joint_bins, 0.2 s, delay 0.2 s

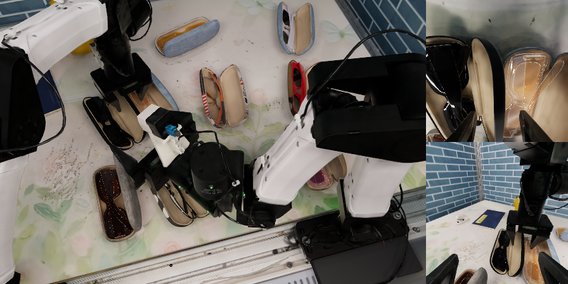R joints 74 98 24 73 40 1, 212 32 168, 82 57 -2, 57 -82 1, 89. L joints -34 136 119 -75 0 -56, 370 49 60, -3 3 -100, 35 -93 -4, 47. Camera -143 -11 694, 50 -12 -86, -25 -97 -1

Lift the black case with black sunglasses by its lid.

128 128 128 128 128 128 255 128 128 126 130 128 128 132
